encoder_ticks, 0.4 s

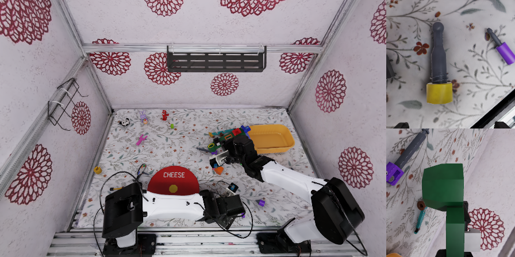R joints 32 85 49 5 8 -100, 378 -90 161, 80 33 -51, 34 45 82, 12. L joints -79 99 66 -37 -12 -38, 105 -61 72, 27 -29 -92, -65 -76 5, 69. Camera -129 61 885, 64 -1 -77, -1 -100 0
2412,3012,2601,2099,2143,907,12,1148,3172,2797,1625,1914,1620,69

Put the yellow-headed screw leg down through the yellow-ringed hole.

2412,3012,2601,2099,2143,907,0,1146,3194,2785,1636,1884,1610,68
